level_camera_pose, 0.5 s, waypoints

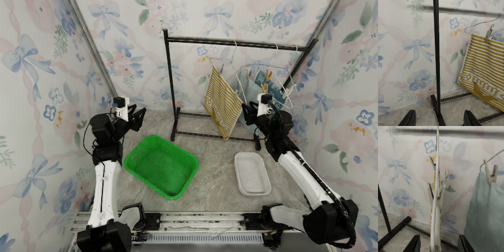R 280 502 535, -34 0 94, 94 -1 34, 37. L -210 479 480, 43 1 90, 90 -2 -43, 45. Camera 893, 1 78 63, 100 -1 0
R570626384466500594594499534037 L448620370543501590590498457045

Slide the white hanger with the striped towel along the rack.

R569624385465498594594498535000
